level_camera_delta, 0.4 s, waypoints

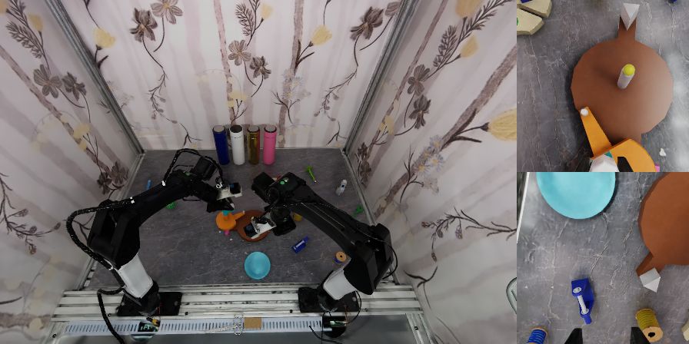R 69 700 331, 0 100 0, -41 0 91, 31. L -107 748 450, 64 77 2, 3 0 -100, 18. Camera 877, 0 77 64, 100 0 0

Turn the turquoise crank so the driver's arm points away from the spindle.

R500500500500500500501 L468500511500501500482
